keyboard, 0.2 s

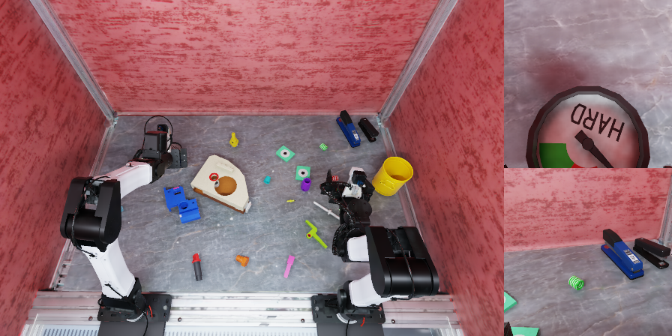R 289 780 448, 11 8 99, 99 4 -12, 95. L -299 859 582, -2 73 69, 100 0 3, 91. Camera 924, -1 85 52, 100 1 0

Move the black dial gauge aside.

L> d1 f5 w5 x1
